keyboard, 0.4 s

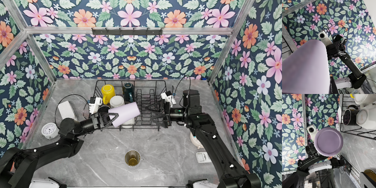R 46 618 391, -95 25 17, 26 97 4, 94. L -105 619 382, 94 -21 28, -7 -89 -45, 5. Camera 900, 1 78 63, 100 -1 0

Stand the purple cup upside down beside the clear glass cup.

R> a40 f7 s3 q1 L> d1 r1 x5
